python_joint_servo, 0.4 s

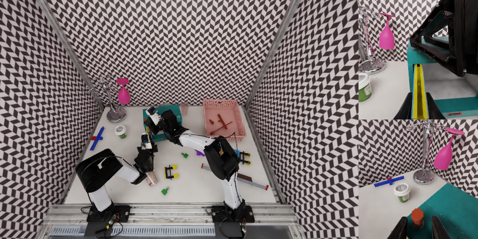R joints 42 116 84 19 -17 -4, 421 133 215, 51 83 -23, 85 -52 0, 32. L joints -46 103 27 78 -53 2, 357 134 152, 99 13 1, 13 -99 0, 14. Camera -119 -55 878, 64 1 -77, 0 -100 -1
right.servo_j([0.728, 2.027, 1.459, 0.337, -0.290, -0.072])
right.gripper.move(0.032)
left.servo_j([-0.795, 1.799, 0.468, 1.357, -0.920, 0.031])
left.gripper.move(0.014)

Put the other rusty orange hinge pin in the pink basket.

right.servo_j([0.736, 2.046, 1.506, 0.317, -0.285, -0.067])
left.gripper.move(0.000)
